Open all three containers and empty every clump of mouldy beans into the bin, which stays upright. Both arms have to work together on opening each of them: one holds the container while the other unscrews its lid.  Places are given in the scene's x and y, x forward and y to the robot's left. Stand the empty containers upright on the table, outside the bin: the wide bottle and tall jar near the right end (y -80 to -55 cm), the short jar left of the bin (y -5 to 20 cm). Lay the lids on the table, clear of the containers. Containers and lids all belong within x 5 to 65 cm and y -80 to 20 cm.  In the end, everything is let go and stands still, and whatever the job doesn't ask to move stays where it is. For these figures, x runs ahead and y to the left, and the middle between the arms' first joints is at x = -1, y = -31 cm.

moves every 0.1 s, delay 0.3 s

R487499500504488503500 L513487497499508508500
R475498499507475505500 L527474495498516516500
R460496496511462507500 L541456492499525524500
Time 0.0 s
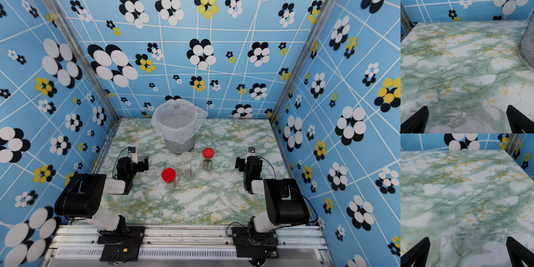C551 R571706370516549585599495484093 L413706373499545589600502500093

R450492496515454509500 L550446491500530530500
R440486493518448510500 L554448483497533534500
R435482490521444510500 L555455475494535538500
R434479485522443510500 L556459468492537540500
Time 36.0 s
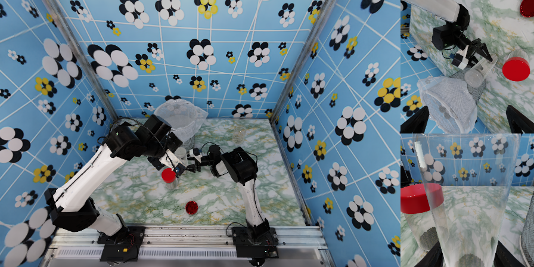C551 R477699359401504490490503599055 L477640337536585539436553445092

R494499499 L499505503499500503500
R494499499 L500510506498499505500
R496492499 L500517510497497507500
R499485500 L500525514497496510500
R505476501507504498490 L499531517496495512500
R509466502514507496490 L499533518496495513500
R514466502524510493490 L499534518496495513500
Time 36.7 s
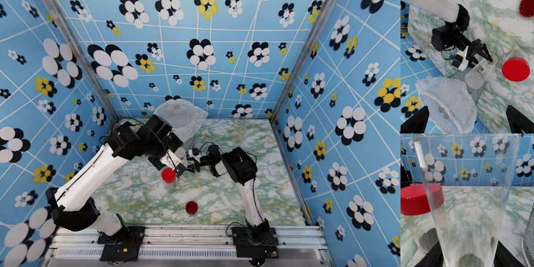C551 R476699358401504489489503599055 L477642338534586538435551444092

R517472505530513491490 L499533517497495512500
R518490505530513488490 L498529515498496509500
R519504505527512485490 L499525513499497506500
R515508505519509488490 L500517511500498504500
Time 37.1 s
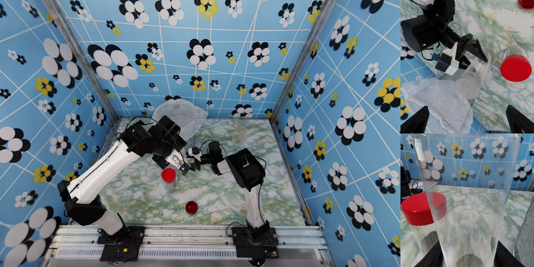C551 R477691358401509494493492599055 L478650342525590536433543440092

R512504505513506492490 L501511508500499503500
R509500504508504496490 L501507507500499503500
R508496503506503498490 L500508506500499503500
R507493503505502499490 L499508505500499504500
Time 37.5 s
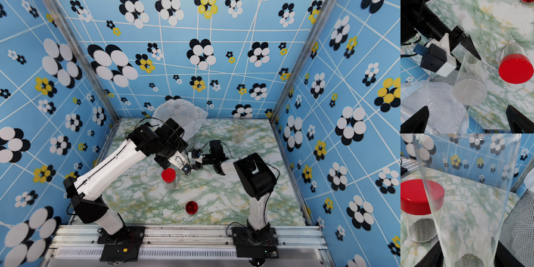C551 R480691358402520505499471596055 L477655344521591536432540438092

R506491502505502500490 L499508505499499504500
R506490503505502500490 L499508504499499504500
R506489503505502501490 L499508504499500504500
R506489502505502501490 L499508504499500504500
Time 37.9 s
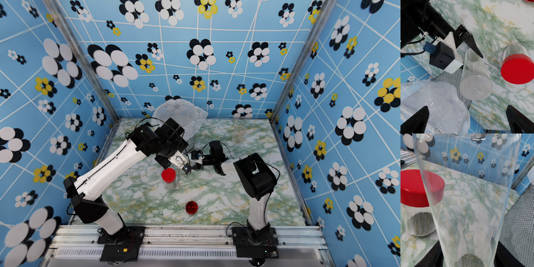C551 R481693358403523507499469595055 L478655345521591537433541438092

R506488502505502501490 L499508504499500504500
R506488502505502501490 L499508504499500504500
R506488502505502501490 L499508504499500504500
R506488502505502501490 L499507504499500504500
R506488502505501501490 L498504502
R504489502504501501490
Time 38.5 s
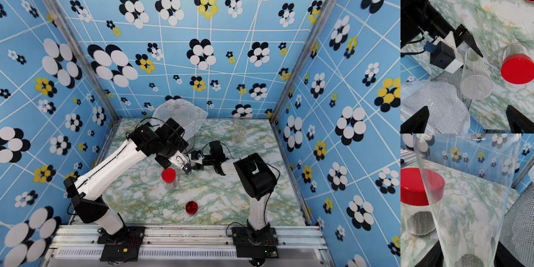C551 R481694358403524507499469595055 L478656345520591536433540438092

R502493502 L498498500
R501497501 L498498499
R501497501 L498498499
R501497501 L498498499
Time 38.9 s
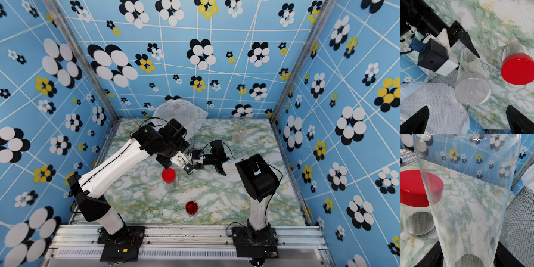C551 R482691359403523509500466594055 L478657346518592536432538437092

R501497501 L498498499
R501497501 L498498499
R501497501 L499498499
R501497501 L499498499
R501497501 L500498500
R501497501 L500498500
R500498500 L500498500
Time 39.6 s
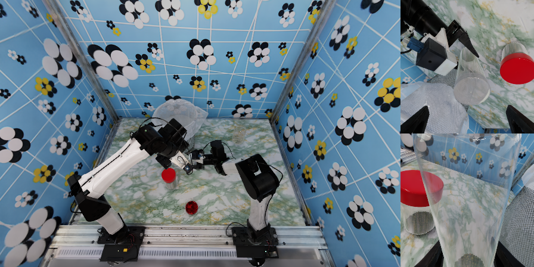C551 R482691359403523509500466594055 L478658346518592535432537437092

L500498500
L500498500
L500498500
hold
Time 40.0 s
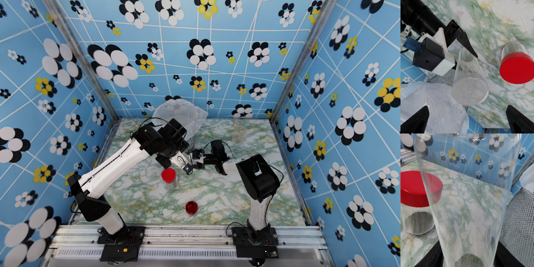C551 R483691359403523509501465594055 L477657346517592535431537437092

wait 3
R500501500 L500511504501502500500
R499502500 L500522509501505501500
L501531512501506501500
L504530512502506500500
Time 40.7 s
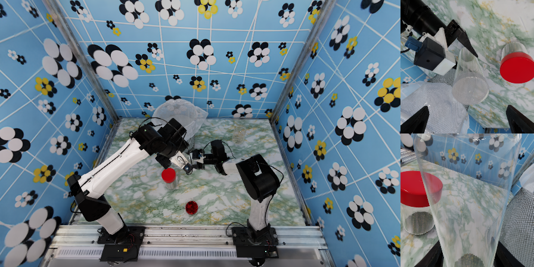C551 R483691359403523509501465594055 L477657346518592536431537438092

L509518510503505497500
L510510507503503496500
L509503504502502496460
L506503502501501497460
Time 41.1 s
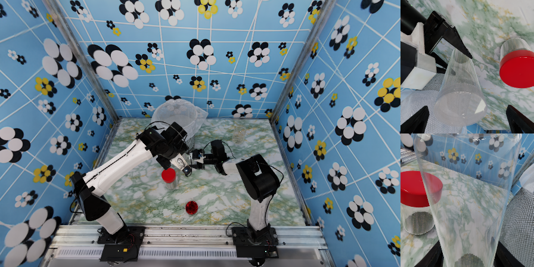C551 R483691359403523509501465594055 L476667349514593534427533440092

L504503499500501497465
L503504498499501498481
L503504498499501498482
L503503498499501498482
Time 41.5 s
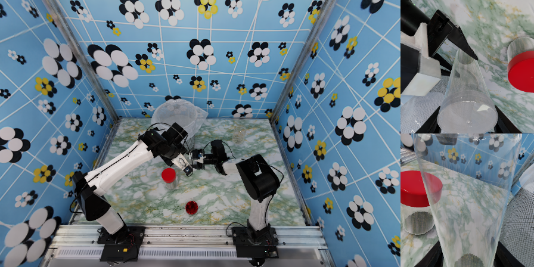C551 R482691359403523509501465594055 L478668351516592536427536442057

L503503497496485492490
L502503497492469485490
L502502497488450477490
L502502497486437472490
R500502499 L502501496484430469490
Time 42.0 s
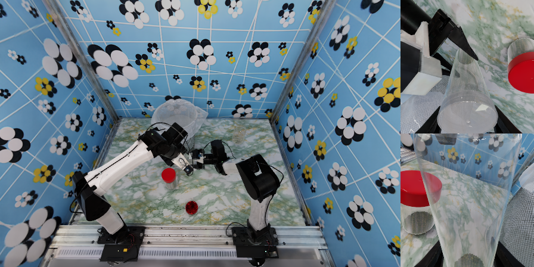C551 R483691359403523510501465594055 L478668351516592536431537437057

R500502498 L502500496483426468490
R500502498 L502498496484427468490
R500502498 L501495496485429469490
R500502498 L501491496489444476490
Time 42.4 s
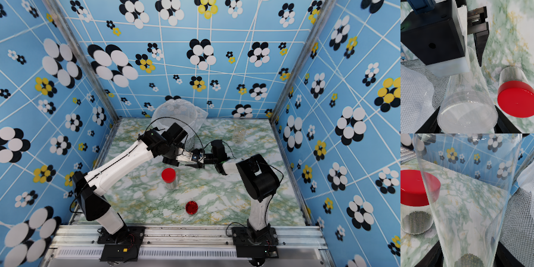C551 R483690360403522510502464593055 L477668351517592535484538409057

R500502497 L500488495492458481490
R500502498 L497481493496474488490
R500502498 L494476492498484492490
R500501498 L490474491500491495490
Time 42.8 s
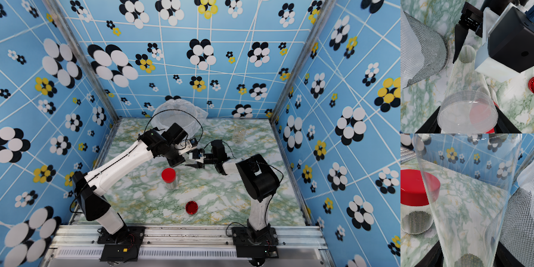C551 R483690360403522511502464593055 L477668350517593533548521415057

R500502498 L486474490501495496490
R500502498 L488481491501497497490
R500502497 L491486494501497498490
R500502498 L496490496501498498490
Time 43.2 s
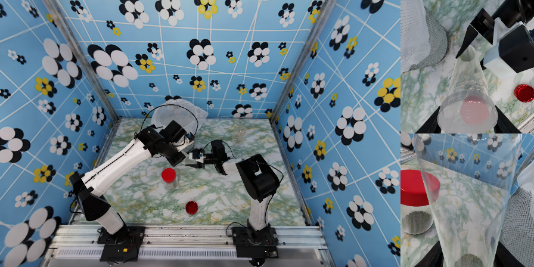C551 R483690360403522511502464593055 L476664348518593533562515423057

R500502498 L498493498501498498490
R500502498 L499494498502498498490
R500502498 L500493499502498497490
R500502498 L500493499502498497490
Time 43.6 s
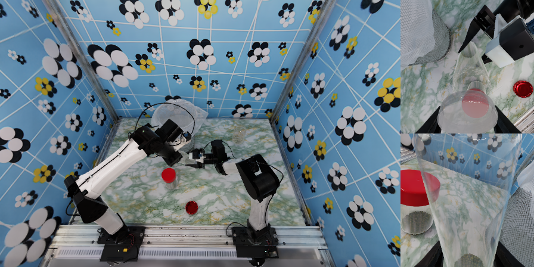C551 R483690360403522511502464593055 L474661347518593533563515424057

R500502498 L500493499502499497490
R500502498 L500493499502499497490
R500502498 L500493499502499497490
R500502498 L500493499502499497490
R500502499 L500493499502499498490
L500494499502499498490
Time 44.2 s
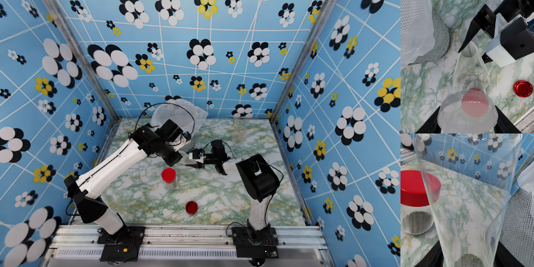C551 R483690359403522510502464593055 L474661347518593533563515424057

L500496500
L501497500
L501498500
L501498500
L501498500
